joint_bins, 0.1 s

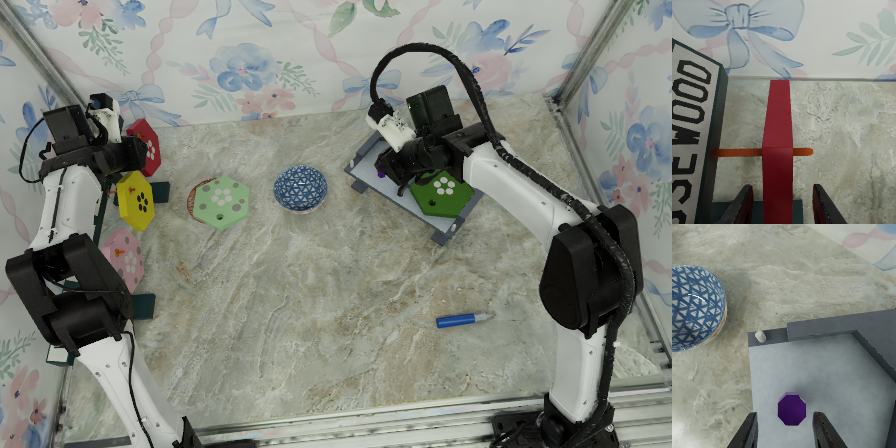R joints 21 120 102 -33 -12 -14, 507 -80 143, 49 40 -78, 63 -78 -1, 35. L joints 18 134 115 -26 17 9, 608 438 126, 73 -9 -68, -3 -99 9, 38. Camera 3 52 853, 47 -2 -88, -9 -100 -2

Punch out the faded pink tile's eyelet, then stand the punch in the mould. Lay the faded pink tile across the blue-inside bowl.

129 122 127 116 129 120 147 129 122 124 127 128 129 106
